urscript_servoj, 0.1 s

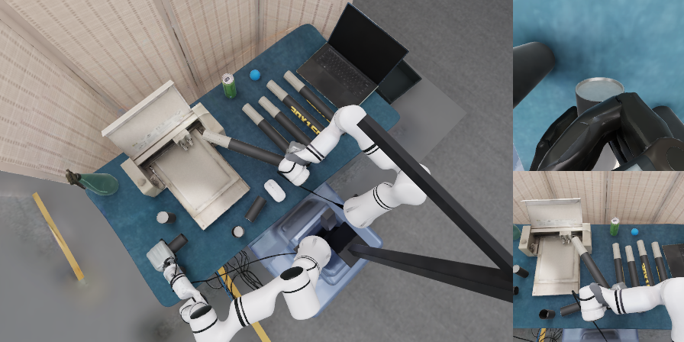R joints 101 -84 40 -91 88 99 -21, 309 -55 181, 23 62 -75, 43 -76 -49, 48, tips -26 92 121, -37 132 138, -36 83 85, -46 84 66, -63 80 59. L joints -21 -64 2 -70 74 48 -5, 347 535 79, 1 -17 -99, 100 3 0, 47, tips 7 91 121, 21 130 144, 23 80 81, 36 84 68, 53 80 60. Camera 188 199 1258, 15 -13 -98, -65 -76 0
servoj([1.7608, -1.4607, 0.6950, -1.5870, 1.5388, 1.7281, -0.3623]) # right
rq_move(131) # right
set_thumb([-0.026, 0.092, 0.121]) # right
set_index([-0.037, 0.132, 0.138]) # right
set_middle([-0.036, 0.083, 0.085]) # right
set_ring([-0.046, 0.084, 0.066]) # right
set_little([-0.063, 0.080, 0.059]) # right
servoj([-0.3600, -1.1150, 0.0385, -1.2203, 1.2961, 0.8463, -0.0883]) # left
rq_move(129) # left
set_thumb([0.007, 0.091, 0.121]) # left
set_index([0.021, 0.130, 0.144]) # left
set_middle([0.023, 0.080, 0.081]) # left
set_ring([0.036, 0.084, 0.068]) # left
set_little([0.053, 0.080, 0.060]) # left

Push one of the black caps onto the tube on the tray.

servoj([1.7258, -1.4251, 0.7214, -1.6010, 1.4700, 1.6759, -0.5387]) # right
rq_move(193) # right
servoj([-0.3790, -1.1923, 0.0341, -1.1424, 1.2938, 0.8277, -0.0927]) # left
rq_move(191) # left
set_thumb([0.007, 0.090, 0.122]) # left
